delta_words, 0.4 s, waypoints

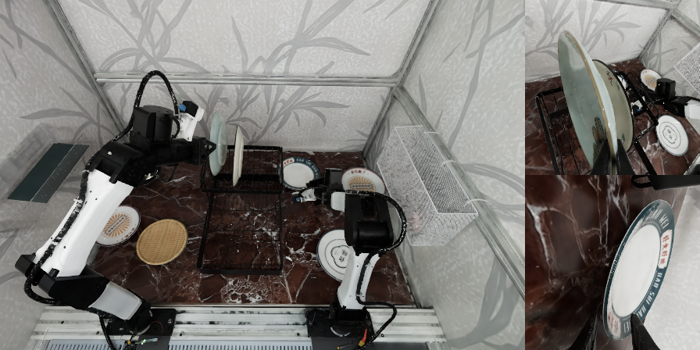R 210 845 626, -29 66 70, -24 -75 61, 30. L -136 469 487, 57 49 66, 82 -30 -49, 6. Camera 883, 1 77 64, 100 -1 0

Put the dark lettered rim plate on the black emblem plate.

R left 9 down 17 away 20 ccw 2 close 1 L left 11 down 48 away 4 ccw 2 close 6
